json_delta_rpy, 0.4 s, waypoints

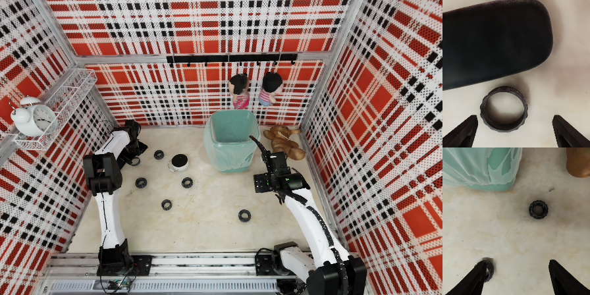R 272 -255 174, 52 8 -85, 16 -99 1, 72. L 502 388 35, 15 24 -96, 86 -51 1, 80. Camera -129 -86 890, 63 1 -78, 0 -100 -2

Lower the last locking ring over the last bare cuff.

{"right": {"position": {"x": 10.7, "y": -0.4, "z": 12.2}, "rotation": {"roll": 0.7, "pitch": -2.4, "yaw": 0.5}, "grip": 0.75}, "left": {"position": {"x": -9.3, "y": 5.8, "z": -16.0}, "rotation": {"roll": 0.5, "pitch": 1.7, "yaw": 1.0}}}
